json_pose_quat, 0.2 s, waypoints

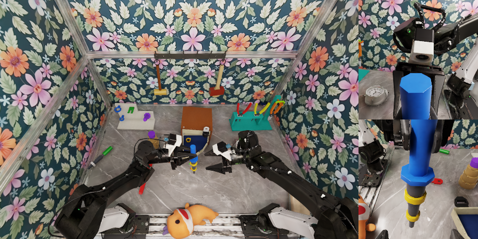R 203 -55 218, 0 95 -32, 100 0 -1, 58. L 207 15 282, 4 -100 8, -99 -3 11, 20. Camera -119 66 889, 64 1 -77, 0 -100 -1
{"right": {"position": [0.203, -0.055, 0.218], "rotation": [0.415, -0.574, -0.573, -0.411], "gripper": 0.058}, "left": {"position": [0.207, 0.015, 0.282], "rotation": [0.538, 0.514, -0.442, 0.502], "gripper": 0.020}}

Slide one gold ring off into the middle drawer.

{"right": {"gripper": 0.057}, "left": {"position": [0.202, 0.016, 0.314], "rotation": [0.536, 0.465, -0.458, 0.536], "gripper": 0.000}}
